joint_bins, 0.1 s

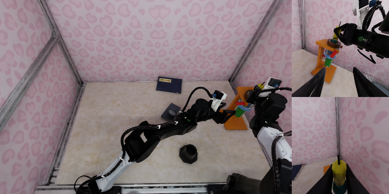R joints -23 72 46 22 0 0, 395 -470 308, 92 -38 -7, -38 -92 0, 27. L joints -59 139 112 27 17 -19, 324 -320 242, 25 -97 0, -92 -23 32, 66. Camera -108 85 871, 63 -1 -78, -1 -100 0

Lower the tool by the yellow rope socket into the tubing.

127 129 127 130 127 128 0 128 128 128 128 128 128 180
